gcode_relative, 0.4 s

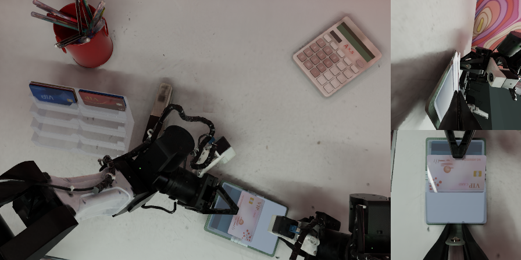R 175 -170 16, 10 63 -77, 98 -18 -2, 21. L 201 -56 50, -23 -90 -38, -5 -38 93, 0. Camera 158 -5 817, 23 6 -97, 18 -98 -1

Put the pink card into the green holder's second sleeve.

T1 G91 G1 X0.0 Y0.0 Z0.0 A0.0 B0.0 C0.0 S0.0
T2 G91 G1 X-1.4 Y-0.4 Z-2.3 A0.8 B0.7 C0.5 S0.0
